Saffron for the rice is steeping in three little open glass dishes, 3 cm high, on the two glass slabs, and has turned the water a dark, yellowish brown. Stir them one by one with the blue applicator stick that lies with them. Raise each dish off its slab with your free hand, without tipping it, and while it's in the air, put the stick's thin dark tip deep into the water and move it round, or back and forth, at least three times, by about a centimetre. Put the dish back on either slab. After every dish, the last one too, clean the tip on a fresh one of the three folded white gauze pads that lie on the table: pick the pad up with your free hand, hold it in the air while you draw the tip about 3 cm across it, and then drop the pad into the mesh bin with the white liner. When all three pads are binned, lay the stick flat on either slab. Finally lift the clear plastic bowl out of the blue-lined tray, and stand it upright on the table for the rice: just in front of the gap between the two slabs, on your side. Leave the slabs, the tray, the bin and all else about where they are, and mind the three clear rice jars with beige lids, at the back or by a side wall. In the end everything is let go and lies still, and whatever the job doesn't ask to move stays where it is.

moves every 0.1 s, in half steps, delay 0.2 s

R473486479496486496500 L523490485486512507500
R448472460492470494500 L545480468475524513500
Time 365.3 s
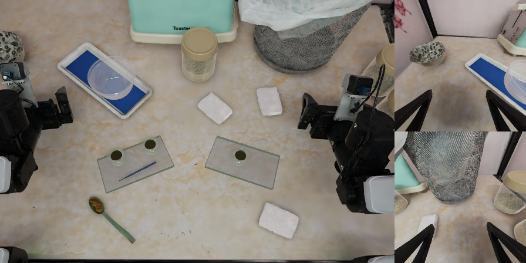C564 R574653347501533594600507497096 L416657352487542590599502514096

R413466432485452489500 L570470451461538520500
R384476413479436487500 L585474442451548524500
R367512394469430483500 L593502428437552529500
R367542384461428480500 L594530410429554531500
R370562380459428478484 L592542400425554533500
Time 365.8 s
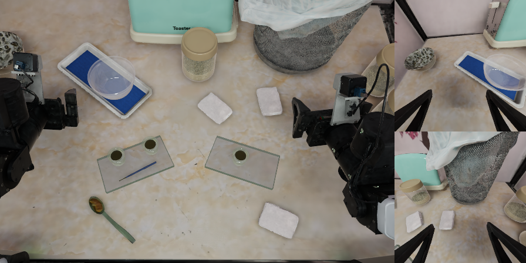C564 R561643339481533592598503519096 L426648347498552585599511496096

R376568382461428476484 L587538396427554533500
R397564399469438479471 L584526400431554533500
R414552418477446483479 L582524400431552533500
R450528454488468491490 L577528398432552535489
R475510479494482496500 L575526398434552535489
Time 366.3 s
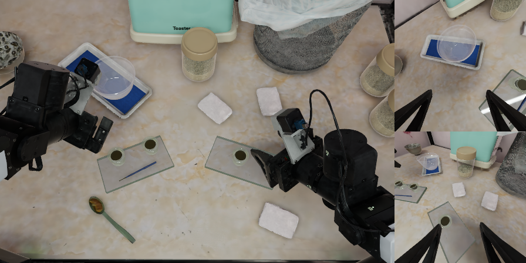C564 R535652318449555566579501561066 L448650334511581558587520455096

R490494496500492500500 L571530399433550533467
R492488500502494502500 L570530401435550533472
R492488502 L558532409441546529460
R494486502 L548530418447540526472
R494486504 L521516441463526518485
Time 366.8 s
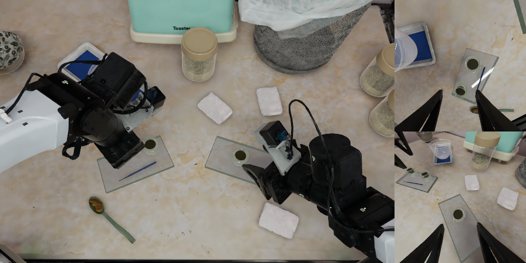C564 R531656313444560558573502569061 L467656319507598520562511422052

R496488504 L502504462476514511500
R496490504 L493496476486506507500
R498494502 L491494482490502504500
L495494488492502502500
L498494490492502502500
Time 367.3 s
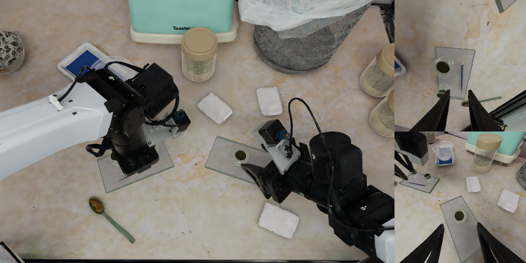C564 R531655313443559557572502570061 L472659312500600503550503413031

L498494492494502502500
L498498494
L498502494
L498504496
hold
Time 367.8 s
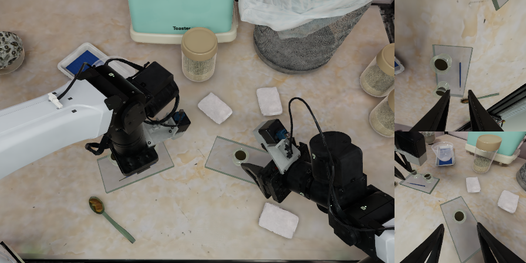C564 R531655313443559557572502570061 L472658311499600501549501413031

hold
hold
L504506502502500500495
L506510504502500500495
L508512504
L508516506502498498495
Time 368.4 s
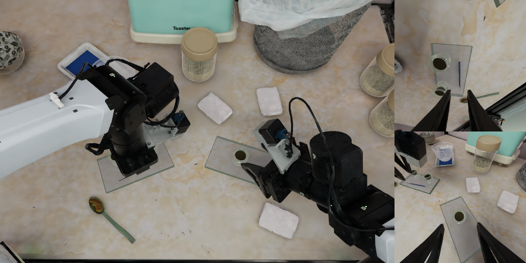C564 R531655313443559557572502570061 L472658310499600500549500413027

L510518506502498498495
L510516506
L508520502
L508520500
L508520500
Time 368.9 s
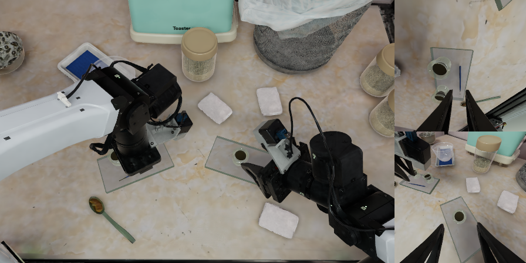C564 R531655313443559557572502570061 L473661311499600500549501413022

L504524498500498500495
L502526496500498502495
L500524496
L500524496
L498526498
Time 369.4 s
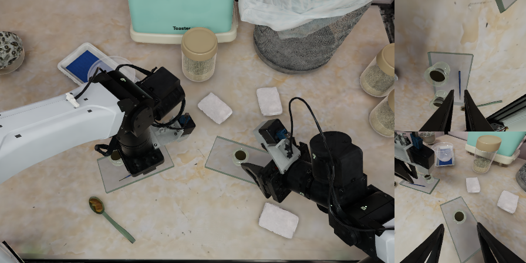C564 R531655313443559557572502570061 L475663312499600500548501412017

L496524496
L496526496
L498526498
L498524498
L498526498
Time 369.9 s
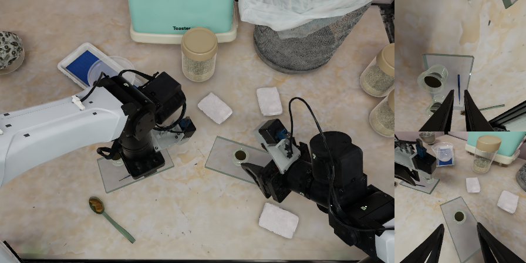C564 R531655313443559557572502570061 L475666312499600500548501412017

L496526496
L496524496
L498524496
L498524498
L498524498
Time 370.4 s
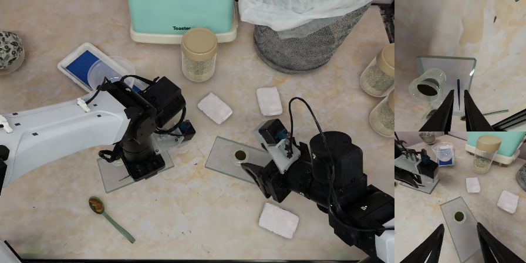C564 R531655313443559557572502570061 L475669311499600500548501412017

L496528496
L494532494
L500500500500500500500
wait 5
L502500502502500500484
L502500502500500500484
hold
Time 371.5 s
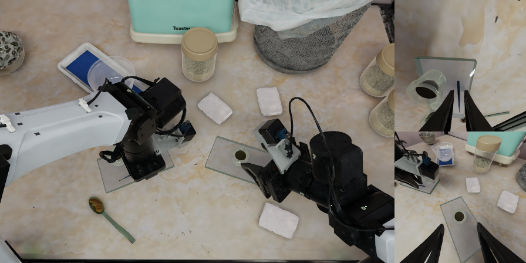C564 R531655313443559557572502570061 L475670312499600500548501412011

hold
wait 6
R492524504 L500466500502498498499
R484546511 L500432502504496494499
R479560515 L500406506515486475499
R477562513 L500390510528474457499
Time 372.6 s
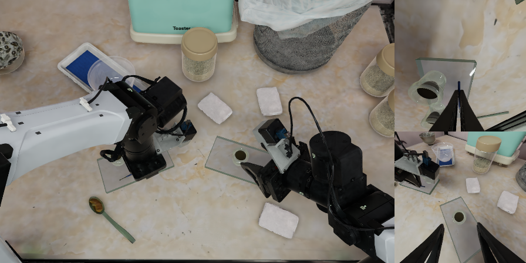C564 R530655314443558557571501570061 L475669312499600500548500412002

R479536517506502504500 L499396512534466444499
R479514521510502506500 L499416516535460440499
R485506517510502506500 L507432524535460436499
R487506513506502506500 L511434532537460432499
R490508506 L516424543541462426499
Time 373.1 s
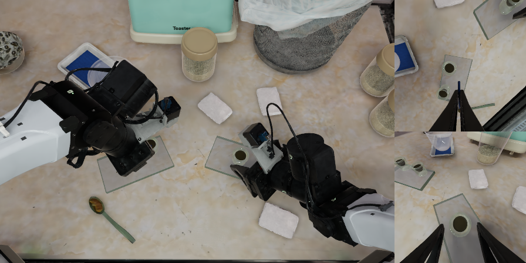C564 R526666317444561556571501570061 L474651313523595520560502420003

R492508502 L520416553542464422499
R494504500 L523410559544470420499
R498504498 L521408563546472420499
R498506498 L521402565548476418499
R498506496 L519394567552478416499
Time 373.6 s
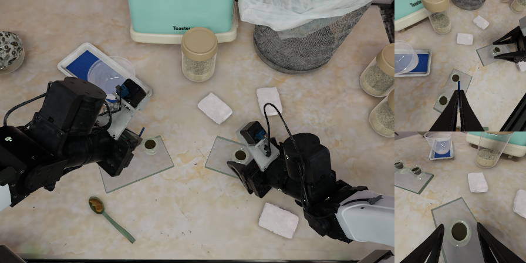C564 R525666318443559558572501570061 L474642318549574546575490435002

R498508496 L517386571554482413499
R500508496 L515376571558484413499
R502506496 L513374565558486417499
R502506496 L511376556557488423499
R502506494 L504388534547492442499
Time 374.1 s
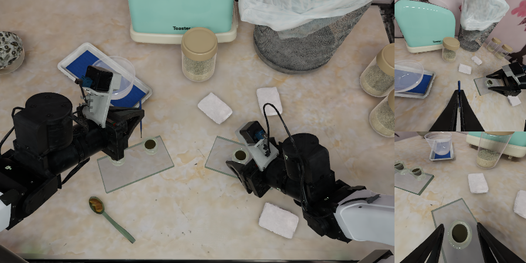C564 R525666319443558558572501570061 L476635329564537567577471443002

R502506494 L497398518538496458499
R504506494 L490414504531498473499
R502504498 L490438500521498483499
L490458496516498489499
L492466496512498491499
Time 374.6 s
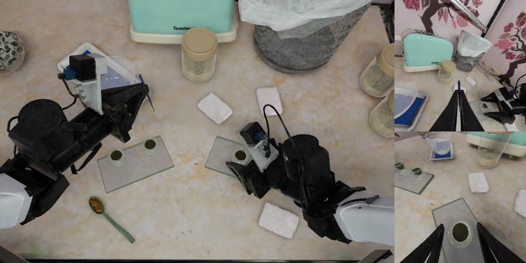C564 R525667318443558558572501570061 L478625335567509574571462440002

L492472496512498491499
L494480496508500494499
L496490498
L498494498
hold
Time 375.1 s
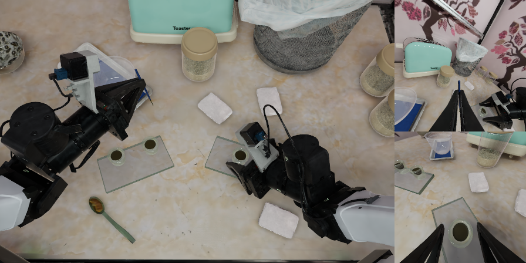C564 R525667318443558558572501570061 L477621335567502575569462439002

hold
L500506500
L500506500
L500506500
L500506500
L500506502
L500506502
L500504502
L500504500
L500504502
L500504502
L500504500
L500504500
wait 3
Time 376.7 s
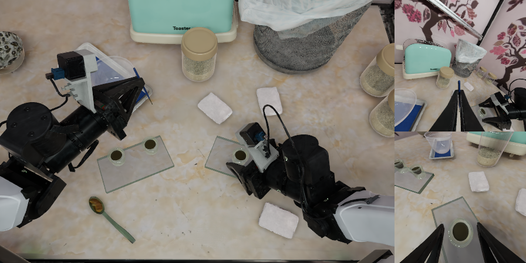C564 R525667318443559558572501570061 L476620335567501574569462438002

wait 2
R500498500500500500460
R500498500500500500460
R500498500500500500479
R500498500502500500487
R500498500500500500487
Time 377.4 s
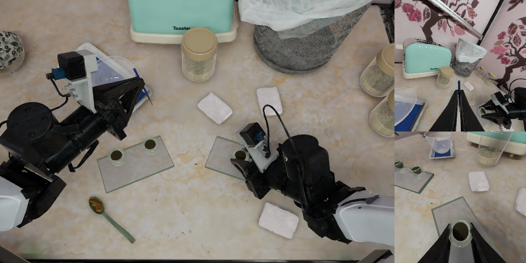C564 R525667318443559557572502570034 L476620335567501574569462438002

R500498500500500500487
R498466500
R498432500
R462402508
R427396513
R390430511494500496490 L530496499500504500499
R382460513490506494490 L558490499500508500499
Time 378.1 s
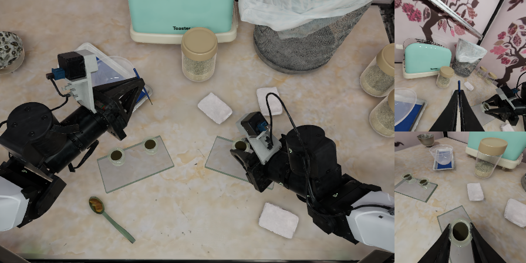C564 R521655320442556559571500570034 L476620335567501574569462438002

R403482522490510494490 L578492490502512500499
R425482533494512496490 L583484482506512498499
R463482530498512500490 L565488477508508496499
R485486521500510502490 L553490474508506496499
R496494508500506502490 L531480485510502494499
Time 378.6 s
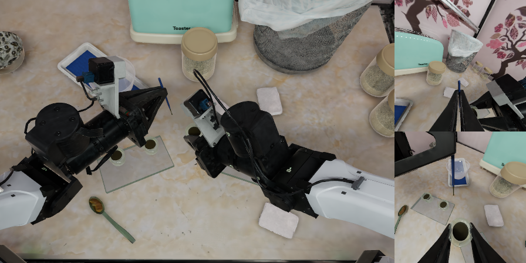C564 R499646323442559556569500572034 L488625331573506568564461434002

R496496504 L516474495510498494499
R494494504 L506474502510496494499
R492492504 L504476502508496494499
R492492504 L504478502508498496499
R492492504 L504480500506498496499
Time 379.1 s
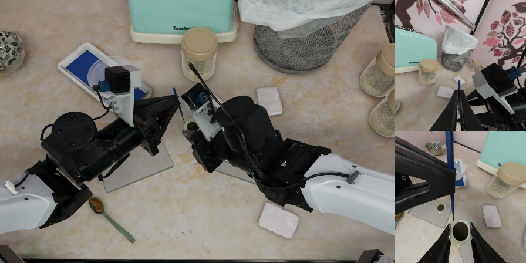C564 R499646324444560557571500570034 L493625329575505566563462432002

R494492504 L504482500506500496499
R494492504 L504486500
R496492502 L502488502
R496494502 L502492502
R498496502 L502496502
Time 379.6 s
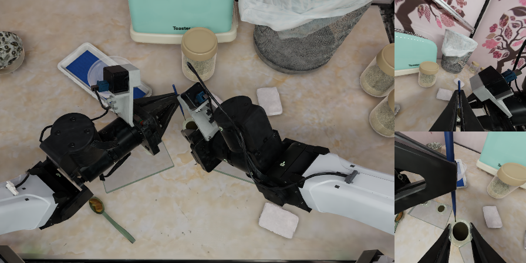C564 R498645324444560557572501570034 L493623329574502567563462432002

hold
hold
hold
hold
hold
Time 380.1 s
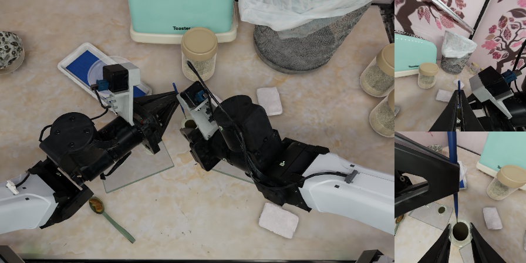C564 R498645325443559558572501570034 L493623329574501567562462432002

hold
L506506498
L512510497
L514516495
L510518496
L504518498
L500522496
L498520494
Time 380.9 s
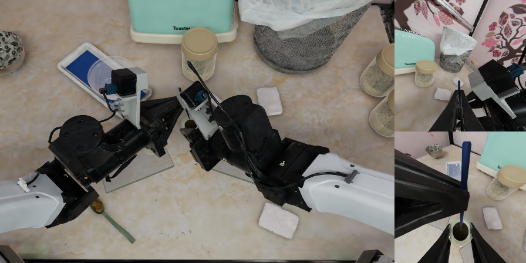C564 R498645325443559558572501570034 L495626328575502566562462431002

L494520492
L487514489
L481514485
L487514485
L495510488
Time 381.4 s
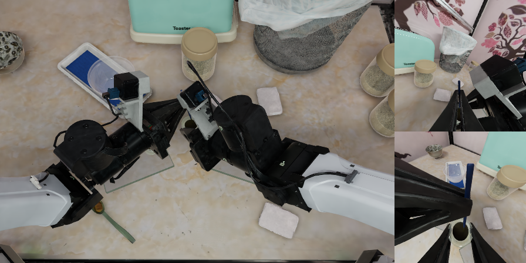C564 R498645325443559558572501570034 L496628328575501566562462431002

L504502496
L508502504
L502502510
L499502514
L490502506
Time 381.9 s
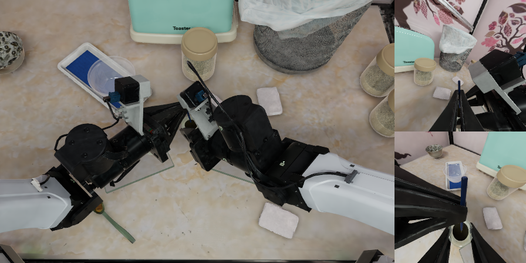C564 R498645325443559558572501570034 L496629328575501566562462431002

L484502501
L480502495
L479504487
L487504483
L495502484
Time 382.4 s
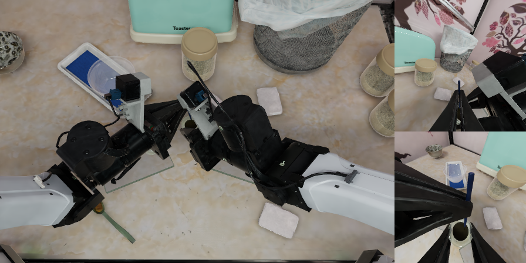C564 R498645325443559558572501570034 L496629328574501567562462431002

L504500494
L508500502
L502500508
L501502514
L490502506
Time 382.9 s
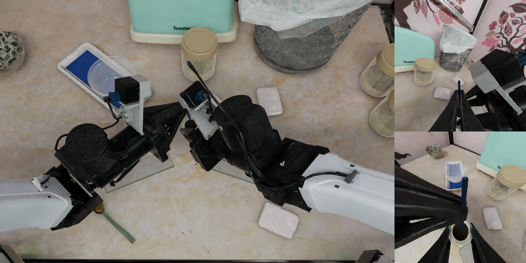C564 R498645325443559558572501570034 L496629328575501566562462431002

L484504499
L480502493
L479502485
L487502483
L495502484
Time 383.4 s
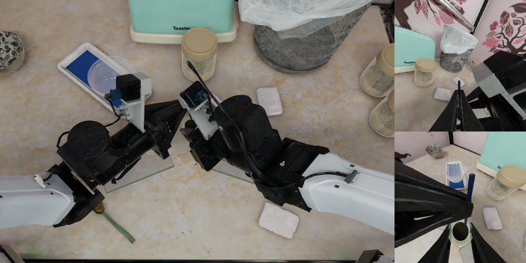C564 R498645325443559558572501570034 L496629329574501567562462431002

L504504494
L506504502
L502504508
L499502514
L490502506
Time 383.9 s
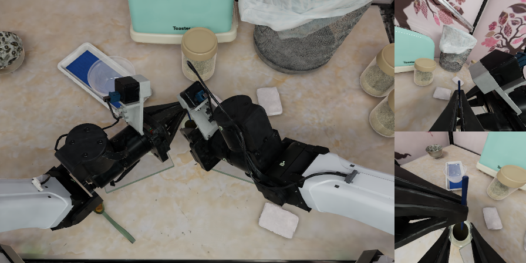C564 R498645325443559558572501570034 L496629328575501566562462431002

L484502499
L480504493
L479504485
L487504483
L495500484
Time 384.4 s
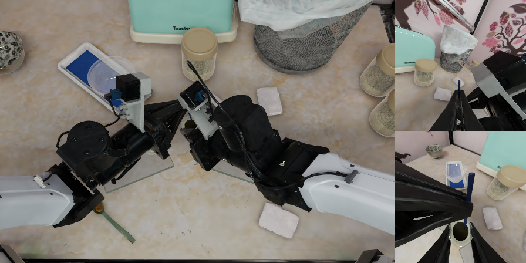C564 R498645325443559558572501570034 L496629328574501567562462431002

L504502494
L506502502
L502502508
L501502514
L490504506
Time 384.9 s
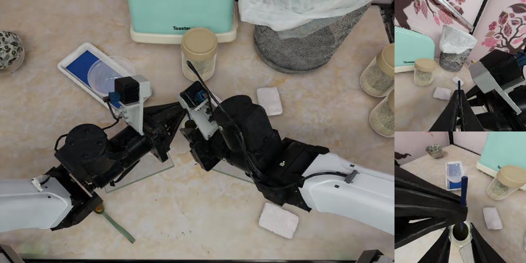C564 R498645325443559558572501570034 L496629328575501566562462431002

L484504501
L486502497
L490500492
L492486492
L490474492
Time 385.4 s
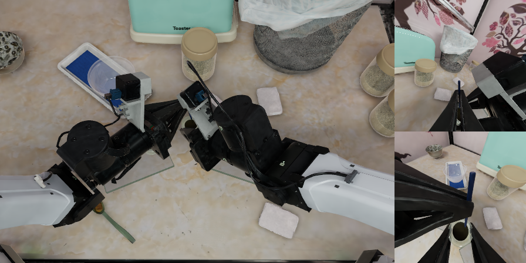C564 R498645325443559558572501570034 L496628329574501567562462431002

L488470497
L490470500
L484482511496500504499
L477492519494500504499
L469500525494500504499
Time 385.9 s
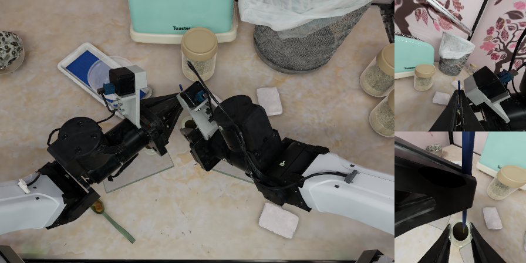C564 R498645325443559558572501570034 L496622328574498567561463430002

L469500523496500504499
L481498513
L490496502
L496496496
L496496498
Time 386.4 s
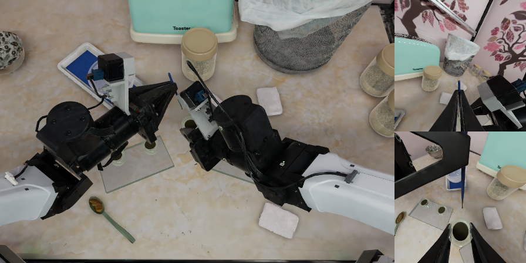C564 R498645325443559558572501570034 L491621333573501568563462432002

L494494498
L494494498
L494496500
hold
hold
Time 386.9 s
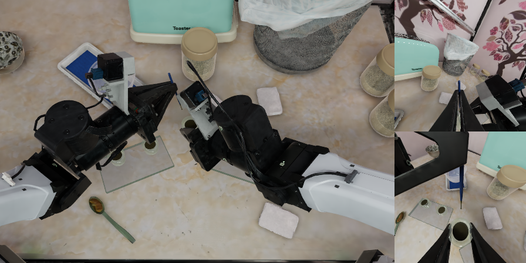C564 R498645325443559558572501570034 L491621333574501567562462432002

hold
hold
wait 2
R525512487 L472498503500494500499
R551524478 L446496506500488500499
R597540468 L428496507500484500499
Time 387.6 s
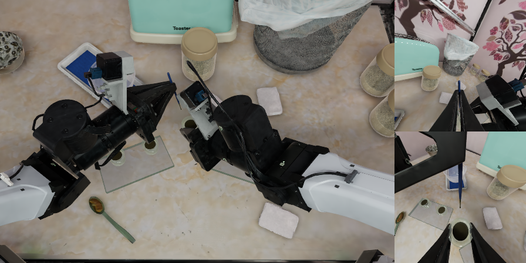C564 R498645325443559558572501570034 L490621333574501567563462432002

R627540472 L426506503496484502499
R623546478506498504490 L454520498494490504499
R601556479508494504490 L478526495492496504499
R553564482508490504490 L498530492492500504499
R517560487508488506490 L500528494492500504499
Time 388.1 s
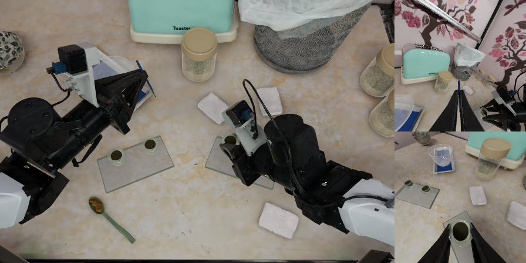C564 R520655320447562558575501566034 L478616335566498575569463438002

R492536498510488508490 L498526494494500502499
R488518503512492507490 L498524494494500502499
R490500504514494507490 L500518494
R496502500510496506490 L500508498
R498502496506496504490 L502504500
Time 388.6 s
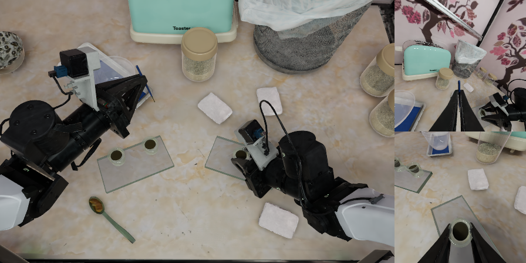C564 R525667318445562556573502569034 L478619335566501575569463439002

R500502494 L502504500
R502500494
R504504492
R504506492
R506506492
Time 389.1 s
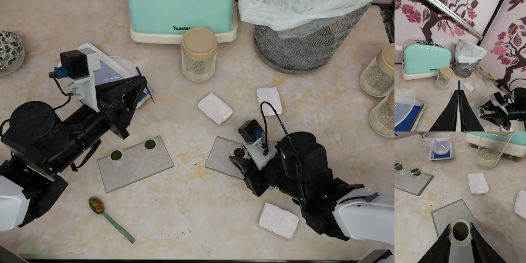C564 R524666319444559558572501569034 L478619335566501575569462439002

R504506492
R504504496
hold
hold
hold
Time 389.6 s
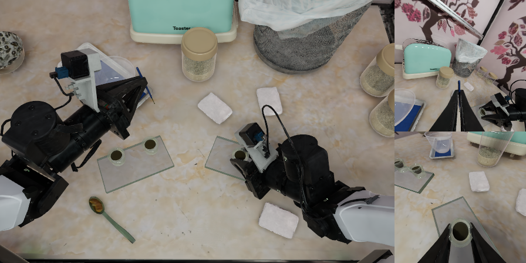C564 R525667318443559557571501570034 L478620335566502575570462439002

hold
hold
R500502498500502500524
R500500498500502500524
R500500500500502500516
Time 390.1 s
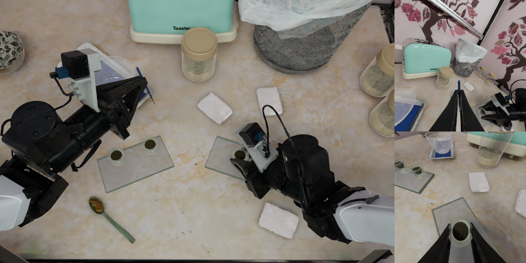C564 R525667318443558558571501570037 L478620335566502575570462439002

hold
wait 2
R510474490
R519446481
R542432448494492492505
R560442417485482483505
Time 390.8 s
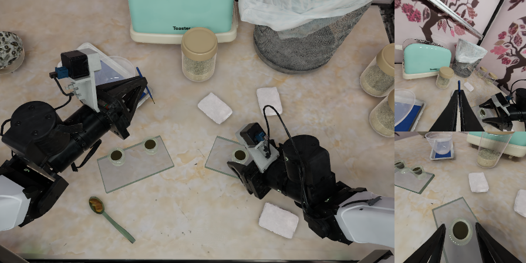C564 R525665318443557558572500570056 L478620335566501575570462439002

R579486384471472469509
R582522358460460462506
R583552336452454456509
R580558326452448456507
R565548337456450464508
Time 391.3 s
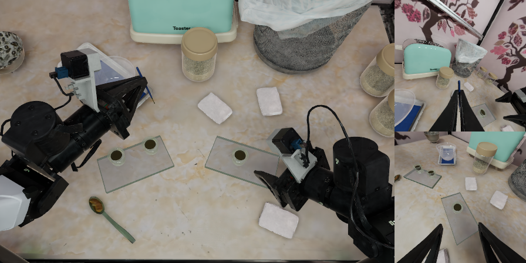C564 R538651306444562556567494574067 L478620335566501575570462439002

R553536351461452472505
R525522389471460485500
R505506424482470495500
R490494450490476502500
R487488469496484504500
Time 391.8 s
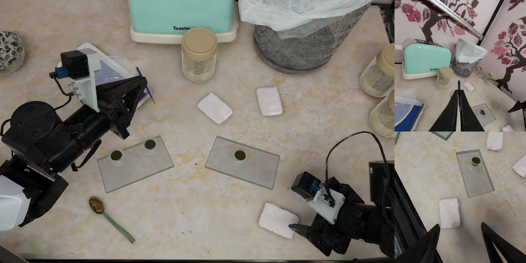C564 R552659286452582531552497586076 L478620335566501575570462439002

R489486478496488506500
R489484484498492506500
R491488488498494504500
R494494490
R498498496
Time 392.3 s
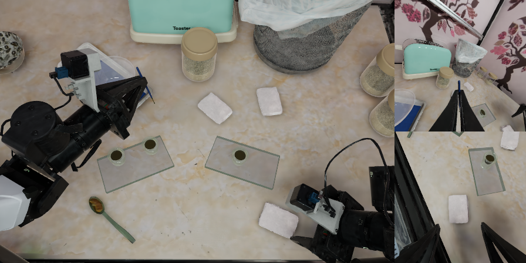C564 R551659282450582526545499590076 L478620335566501575570462439002

R498498498
hold
hold
hold
hold
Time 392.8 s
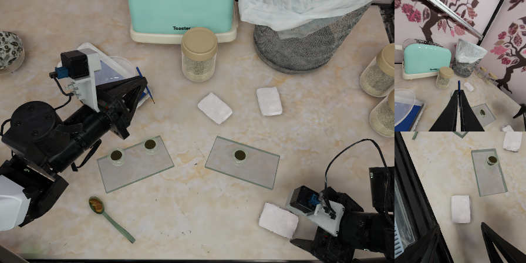C564 R550658280449582524543501590076 L478620335566501575570462439002

R496524506
R492548508500498500500
R490564510
R492570510
R495554514
R499544516
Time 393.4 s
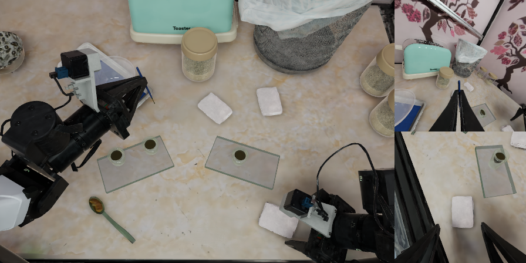C564 R549664280447582522541502591076 L478620335566501575570462439002

R501534516
R503530512
R504528506
R506526504
R506524500
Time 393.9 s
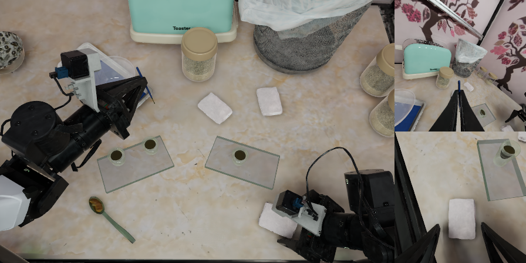C564 R547669282446581523541501591076 L478620335566501575570462439002

R506520500
R508520498496502496500
R508520498496502496500
R508520496496502496500
R506514498
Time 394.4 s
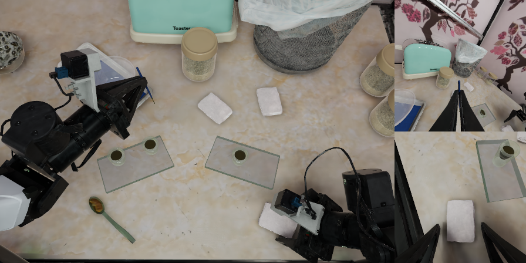C564 R547670283446581524541501591076 L478620335566501575570462439002

R506508500
R504504502
R504502500
hold
hold
